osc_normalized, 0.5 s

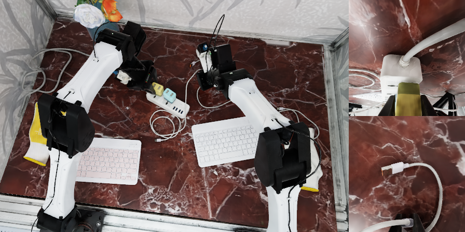R 547 -65 20, 47 29 -83, 53 -85 0, 14. L 457 111 59, -9 -46 -88, 98 -17 -2, 28. Camera 141 2 777, 29 3 -96, 12 -99 0

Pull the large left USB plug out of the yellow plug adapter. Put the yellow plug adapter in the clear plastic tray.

[0.005, -0.001, 0.002, 0.002, -0.002, -0.004, 1.00, 0.000, 0.000, 0.000, 0.000, 0.000, 0.000, 1.00]
